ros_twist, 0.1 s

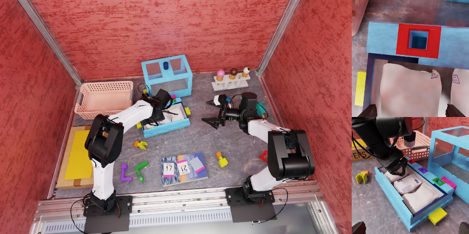R 347 -153 167, 36 91 -22, 93 -37 1, 88. L 396 124 57, 37 24 -90, 34 -94 -11, 66. Camera -119 4 887, 53 -1 -85, -6 -100 -2

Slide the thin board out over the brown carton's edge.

right_twist: {linear: {x: 0.000, y: 0.000, z: 0.000}, angular: {x: 0.00, y: 0.00, z: 0.00}}
right_gripper: {position: 0.089}
left_twist: {linear: {x: -0.071, y: 0.216, z: 0.134}, angular: {x: -0.19, y: 0.16, z: -0.26}}
left_gripper: {position: 0.067}
